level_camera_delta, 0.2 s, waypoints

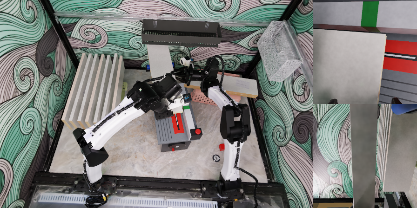R 97 721 605, -100 -1 4, -1 100 1, 15. L 58 691 390, 31 89 34, 24 27 -93, 50. Camera 1000, 2 86 51, 100 -2 0

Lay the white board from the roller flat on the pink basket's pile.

R510505535502533501485 L480510520498482495482
